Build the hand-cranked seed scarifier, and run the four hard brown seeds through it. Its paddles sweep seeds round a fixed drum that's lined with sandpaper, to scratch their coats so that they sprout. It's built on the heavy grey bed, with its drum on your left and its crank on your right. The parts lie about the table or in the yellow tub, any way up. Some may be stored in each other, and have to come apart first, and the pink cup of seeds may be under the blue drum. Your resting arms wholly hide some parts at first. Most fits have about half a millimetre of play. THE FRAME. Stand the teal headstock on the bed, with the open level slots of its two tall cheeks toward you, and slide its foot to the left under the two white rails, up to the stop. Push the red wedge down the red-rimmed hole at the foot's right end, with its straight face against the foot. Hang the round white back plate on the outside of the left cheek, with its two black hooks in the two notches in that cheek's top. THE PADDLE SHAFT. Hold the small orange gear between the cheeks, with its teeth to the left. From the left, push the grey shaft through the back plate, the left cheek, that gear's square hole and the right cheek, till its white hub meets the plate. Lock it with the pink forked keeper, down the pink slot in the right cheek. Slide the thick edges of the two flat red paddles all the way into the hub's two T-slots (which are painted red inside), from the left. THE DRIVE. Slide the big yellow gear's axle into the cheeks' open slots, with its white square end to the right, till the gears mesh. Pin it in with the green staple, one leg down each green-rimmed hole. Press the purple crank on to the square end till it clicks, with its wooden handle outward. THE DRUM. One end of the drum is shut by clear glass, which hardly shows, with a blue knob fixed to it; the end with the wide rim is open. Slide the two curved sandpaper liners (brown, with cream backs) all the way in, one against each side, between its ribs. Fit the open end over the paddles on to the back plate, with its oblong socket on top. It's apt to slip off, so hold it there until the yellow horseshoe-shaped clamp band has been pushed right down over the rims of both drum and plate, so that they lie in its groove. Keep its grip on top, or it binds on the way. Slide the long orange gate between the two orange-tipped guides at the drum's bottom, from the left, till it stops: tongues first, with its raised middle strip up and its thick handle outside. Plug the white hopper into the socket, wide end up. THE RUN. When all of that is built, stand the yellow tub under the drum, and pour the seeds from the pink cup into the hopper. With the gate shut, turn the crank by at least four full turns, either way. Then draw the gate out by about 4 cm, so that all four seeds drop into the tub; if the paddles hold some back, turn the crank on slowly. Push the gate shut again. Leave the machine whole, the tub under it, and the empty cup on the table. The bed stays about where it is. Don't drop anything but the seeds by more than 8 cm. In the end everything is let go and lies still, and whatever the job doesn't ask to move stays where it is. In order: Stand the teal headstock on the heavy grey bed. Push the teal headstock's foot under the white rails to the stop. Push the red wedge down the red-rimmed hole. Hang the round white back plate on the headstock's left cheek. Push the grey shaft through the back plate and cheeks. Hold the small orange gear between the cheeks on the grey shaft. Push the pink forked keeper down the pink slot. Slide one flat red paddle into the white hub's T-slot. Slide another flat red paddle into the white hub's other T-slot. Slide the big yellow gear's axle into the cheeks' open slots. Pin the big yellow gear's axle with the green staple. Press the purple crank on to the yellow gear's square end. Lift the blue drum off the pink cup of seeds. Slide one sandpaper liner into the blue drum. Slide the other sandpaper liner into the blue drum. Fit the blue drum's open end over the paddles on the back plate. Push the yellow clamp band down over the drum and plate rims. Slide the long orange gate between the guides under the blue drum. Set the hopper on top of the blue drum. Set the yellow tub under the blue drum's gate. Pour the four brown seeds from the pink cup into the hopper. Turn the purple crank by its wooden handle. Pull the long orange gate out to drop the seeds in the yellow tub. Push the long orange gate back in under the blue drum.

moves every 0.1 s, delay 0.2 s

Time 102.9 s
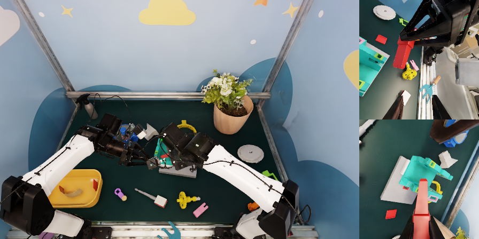C551 R497668342474585546466448578019 L472667333590539481508441419039

R499500502
hold
hold
R500502501
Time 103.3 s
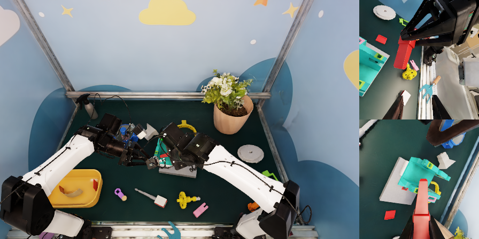C551 R496666342473584547466446577019 L472667333590539481508441419039

R500502501
R500502501
R500502501
R500503500
R501502500
hold
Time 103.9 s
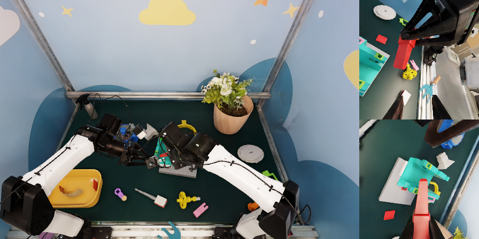C551 R496666343473584547466446577019 L472667333590539481508441419039

hold
R497501497502493498490
R492502493504486496490
R488502490506480494490
R486503488507476494490
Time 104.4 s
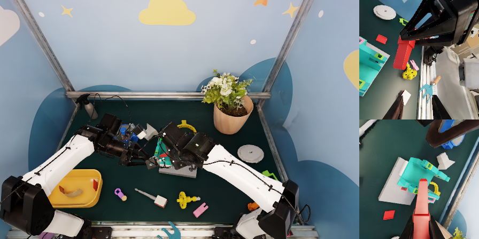C551 R496666343473584547465446577019 L472667333590539481508441419039

R487503487508475493490
R489502488509476494490
R492499490507481496490
R494497491507484498490
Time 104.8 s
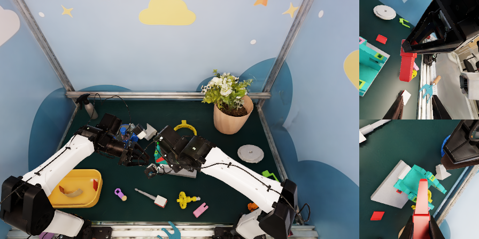C551 R491668340469584545444445563019 L472667333590539481508441419039

R494497492506485498490
R494498491506485498490
R495498492505487498490
R496499492505488498490
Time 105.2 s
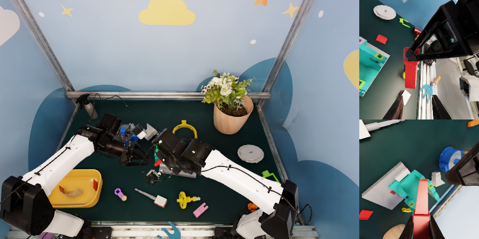C551 R489668338465582545433444549019 L472667333590539481508441419039

R496498491505488498490
R498499492504491499490
R499498493503494500490
R501499495502496501490
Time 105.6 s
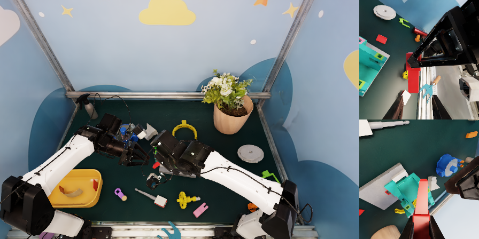C551 R487667337462581544426445539019 L472667333590539481508441419039

R502499495
R503499496
R503499496
R502498497
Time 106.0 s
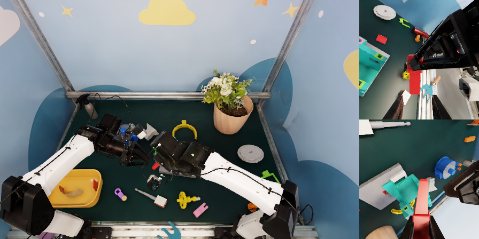C551 R486668336461581544425444535019 L472667333590539481508441419039

R501499498
hold
hold
hold
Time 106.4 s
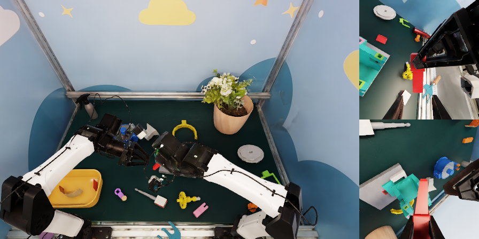C551 R487667336460580544425443534019 L472667333590539481508441419039

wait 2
L508503498
L516506497
L515507497
L514510497
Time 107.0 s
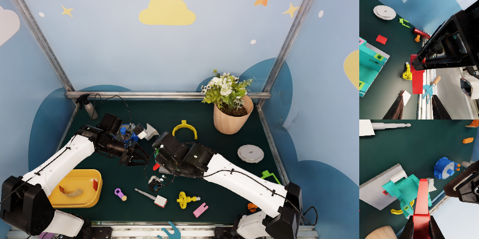C551 R487667335460580544425443534019 L473667333590539481508442419039

L512510500500497501500
L512510500
L512508499
L508507502
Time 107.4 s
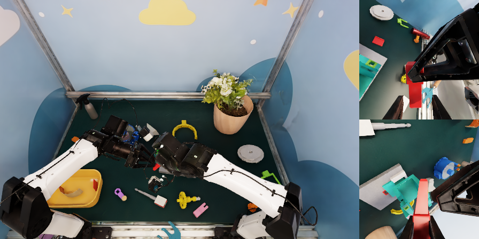C551 R487667335460580544425443534019 L478668332590539480507442419039

L506508501
L506508500
L507509499
L507509498
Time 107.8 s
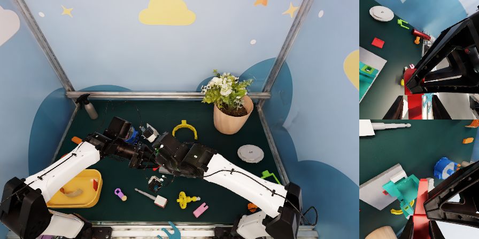C551 R487667335460580544425443534019 L482669332590540481508443418039

L505508499
L502507500
L500505500
L499505500
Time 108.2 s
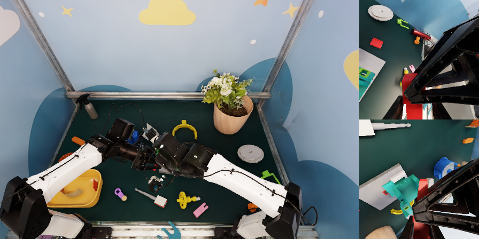C551 R487667335460580544425443534019 L484670331590540481508443419039

L499506500
L499506499
L499505499
L499502500
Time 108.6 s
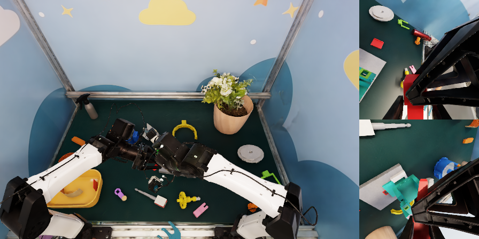C551 R487667335460580544425443534019 L484671331590540482509442419039

L500500500
hold
hold
hold
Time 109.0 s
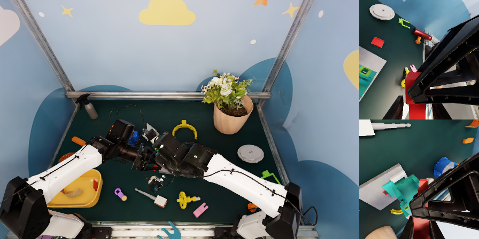C551 R487667335460580544425443534019 L484671331590540482509442419039

hold
hold
L500501500500500500460
L500500500500500500460
L500501501500500500483
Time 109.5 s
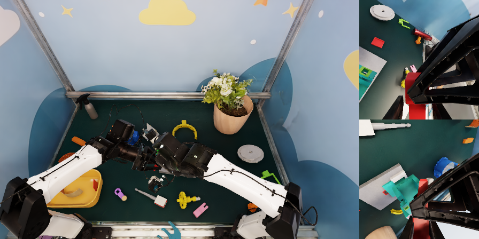C551 R487667335460580544425443534019 L484671331590540482509443419028

L500500500500500500483
L500500500500500500483
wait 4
R500500500499500500514
R500500500499500500513
R499500500499500500511
hold
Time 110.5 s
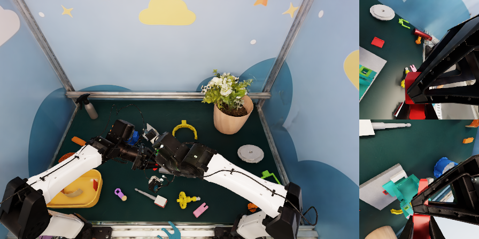C551 R487667335460580544425443534025 L484672331590540482509443419017

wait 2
R504493497
R508486494
R511479490
R514474486
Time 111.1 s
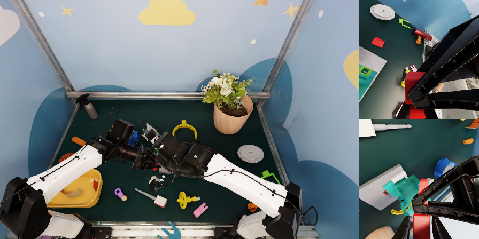C551 R487667335460581543425444534031 L484672331590540482510443419017

R514475485
R515479486
R511489491
R508496495499503499500
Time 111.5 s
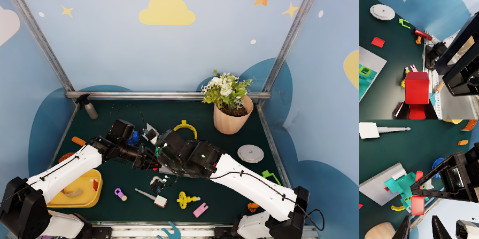C551 R489659332458580543425443533031 L484672331590540482510443419017

R505500498500503499500
R504499500
R503499500
R503499501
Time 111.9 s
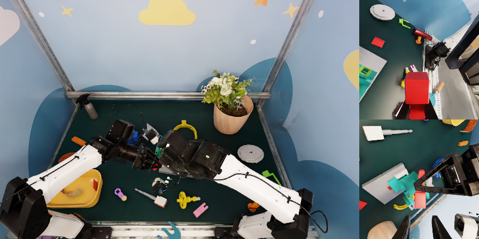C551 R491657330458581542425443534031 L484672331590540482510443419017

R502499501
R502499501
hold
hold
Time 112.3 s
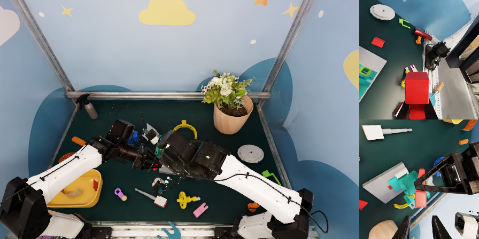C551 R491657330459580543425443535031 L484672331590540482510443419017

hold
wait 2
R501501500497501504500 L500499500504501498490
R502502501495502509500 L500499501509502498490
R502504501493503515500 L500499501515503496490
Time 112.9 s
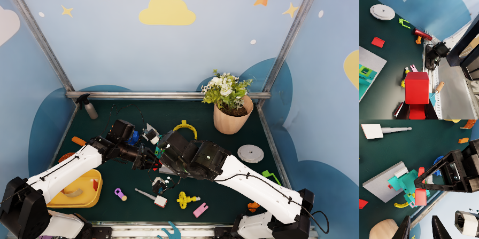C551 R492657330459580544426443535031 L484672331590540482510443419017

R500505502491503520500 L501497502521503494490
R496503502490502524505 L501497503524503494490
R492501501490500527505 L501497505527503493490
R490500501491499529505 L502496507528503493490
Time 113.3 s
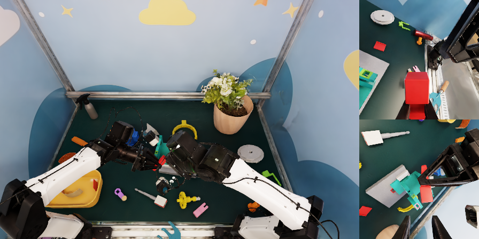C551 R495658329454578542432439540031 L484672331591539484506450414017

R489499500492498530500 L502497507528503493490
R489497500493496530500 L502496507529503493490
R488494501494495531500 L503495507529503493490
R489493501495493531505 L503494507530503493490
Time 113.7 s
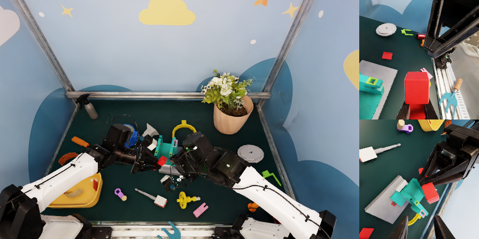C551 R497662330439570537449430549037 L483672331592537489501470405017

R489492500496492531505 L503494507530503493490
R490491499497490532505 L502494507530502494490
R491490499498489532500 L502494507530502494490
R493489498500487531500 L502494508530501494490
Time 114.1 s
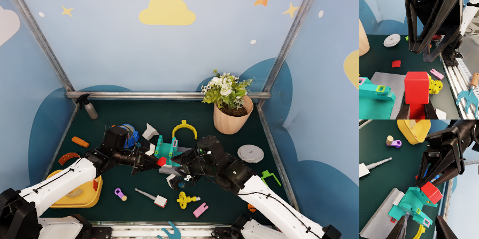C551 R497665330421553531470422555041 L484672332595532495496498400017

R494488497502485531500 L502494508530501493490
R495486496504484528500 L502494507529501494490
R497485496506483526500 L502492507528500494490
R497484496507485521500 L503491507523500495490
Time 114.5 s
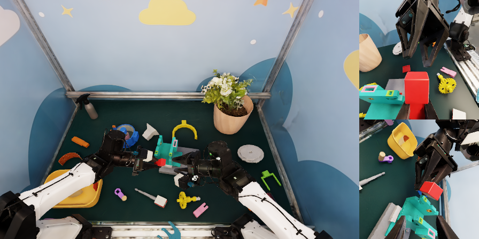C551 R497669331408531524487419558043 L484673333596528501494523403017

R499488495507486517500 L502492507524500495490
R500490494507486515500 L502493507525499494490
R501492496506490511500 L501495506527499494490
R501494496504493507500 L501494506529499494490
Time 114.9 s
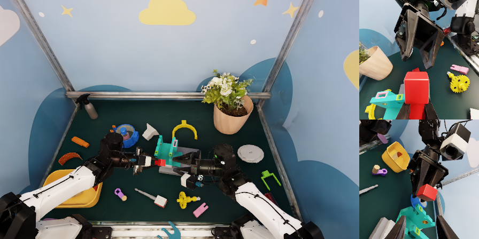C551 R497668331402515515496417555043 L484672334597524504494541409017

R501493496504495504500 L502490507530499493490
R501496498503497502500 L502489508531498493490
L502490508530498493490
L502491508529497494490
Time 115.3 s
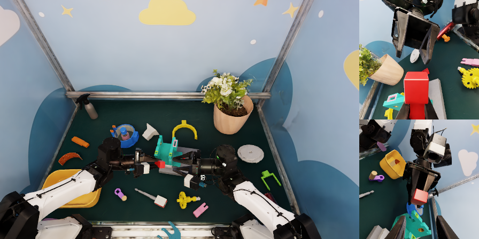C551 R497666330400506508499414551043 L484672335598517508495564423017

R502501501 L502493508525497495490
R501502501 L502496508520497496490
R500503500 L501497507513497497490
R500502500 L501499507508497498490
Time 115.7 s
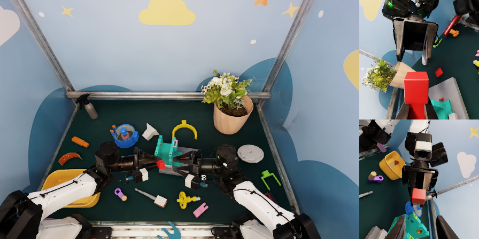C551 R497665329400505507499413550043 L484670335599510511499580440017

R500502500 L501499506505497499490
L501501506502498500490
L501503505
L501503505
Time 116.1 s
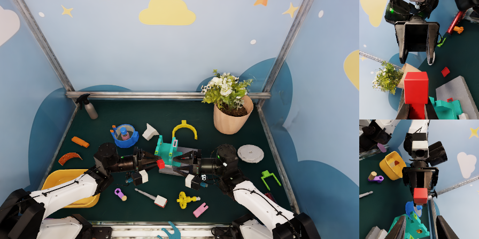C551 R497665329400505507499413550043 L484669336599506513502586450017

L501503505
L501501504
L500500502
hold
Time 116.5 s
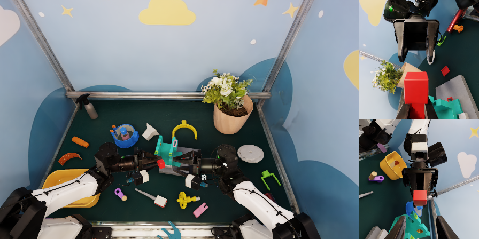C551 R497665329400505507499414550043 L484670337599506514501586450017

hold
hold
R491501501
R483501501
R483500501
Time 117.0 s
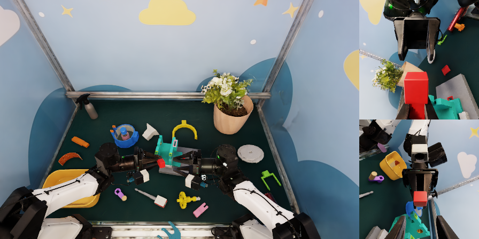C551 R497665329400505507499414550043 L484670337599506514502586450017

R483495503501502501500
R484491506502503502500
R483489506502503503500
R484488507503502503500
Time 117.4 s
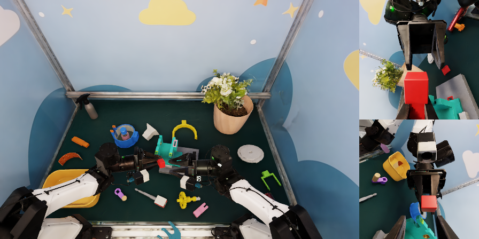C551 R492669329400507505497415553043 L484670337599506514502586450017

R489484507504502504500
R490483506504502504500
R489483504504501504500
R487484503503501503500
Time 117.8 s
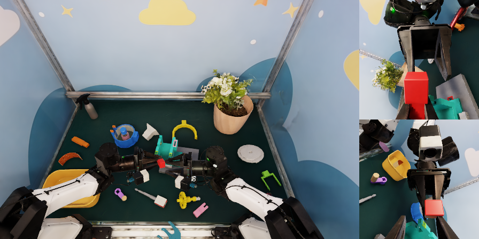C551 R489671330401508507497416554043 L484670337599506514502586450017

R485483502503500503500
R486482500504499504500
R488482498504497504500
R489481495504496504500 L502499498
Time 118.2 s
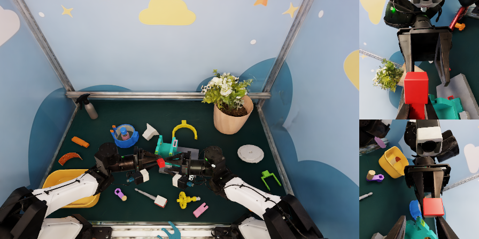C551 R488671332401509511499416554043 L484670338599506515502586450017

R490480494504496504500 L502499498
R491480494504496504500 L502499498
R491480493504495504500 L502499498
R491480493504495504500 L502499498
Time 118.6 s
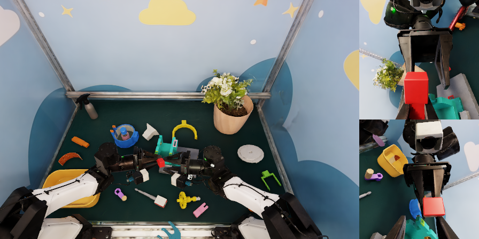C551 R487672333401509512499416554043 L484670338599506515502587450017

R491480493504495504500 L502499498
R491481493504495504500 L502500498
R492483493504495504500 L502502498
R492483493504495504500 L502502498
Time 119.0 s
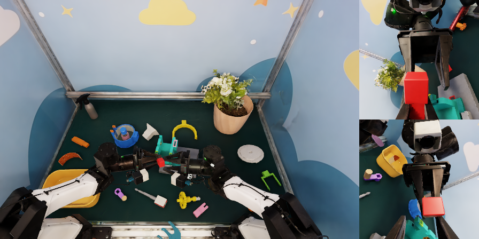C551 R487671333401509512499416554043 L484669338599505515503587451017

R492483493504495504500 L502503498
R503490496502498502500 L502502498
R512495498501500501500 L502503498
R518499499500501500500 L502503498
R516500498 L501502499
R517504498 L500502500
R517505497 L500502501
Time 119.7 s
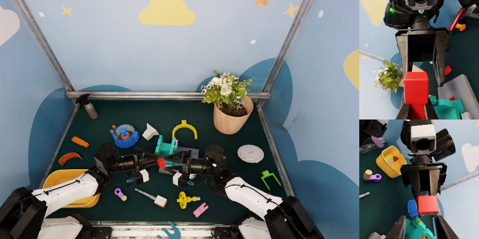C551 R489669333401508512500416554043 L484669337599505514503587451017

R519504496
R515502496
R513503495
R512504496
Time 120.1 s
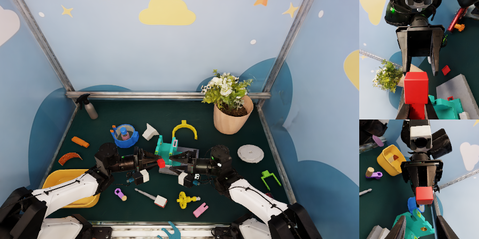C551 R494669333401507513501416554043 L484670337599506514502586450017

R513505497
R513504497
R512504497
R510504497
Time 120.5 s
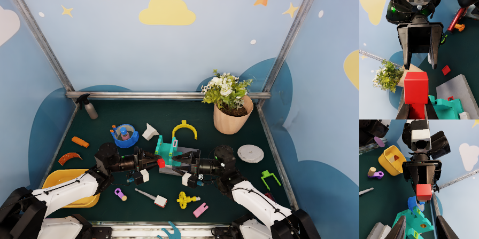C551 R496669332401507513500416554043 L484670337599506514502586450017

R507505497
R505505498
R504505498
R504505499
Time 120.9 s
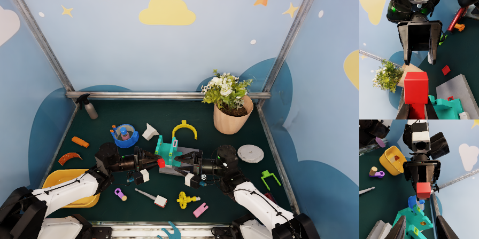C551 R498668331401507512500416554043 L484670337599506514502586450017

R504504499
R503503500
R502501500
hold
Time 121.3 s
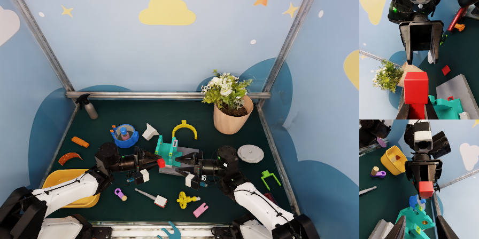C551 R499669331401508512500416554043 L484670337599506514502586450017

hold
hold
hold
R498498498500499500500 L500500499500498500490
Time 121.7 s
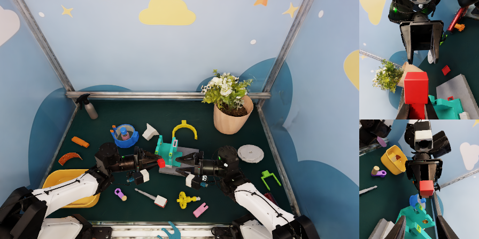C551 R499669331401508512500416554043 L484670337599506514502586450017

R496495497501497501500 L499500499500497501490
R495493496502496501500 L499501500499496502490
R495492497502496501500 L498500499499496502490
R494490498503496502500 L498500499500497501490
R493488498504496502500
R492486498505496503500
